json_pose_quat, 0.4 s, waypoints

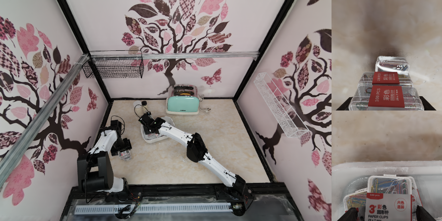R 409 166 55, 54 15 -83, 29 -96 2, 70. L 227 338 71, 1 0 -100, 40 -92 0, 68. Camera -128 62 886, 65 0 -76, -2 -100 -1
{"right": {"position": [0.409, 0.166, 0.055], "rotation": [0.033, -0.945, -0.143, -0.292], "gripper": 0.070}, "left": {"position": [0.227, 0.338, 0.071], "rotation": [0.001, -0.979, -0.203, -0.003], "gripper": 0.068}}

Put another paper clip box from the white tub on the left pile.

{"right": {"position": [0.411, 0.167, 0.053], "rotation": [0.032, -0.944, -0.143, -0.294]}, "left": {"position": [0.227, 0.337, 0.070], "gripper": 0.058}}
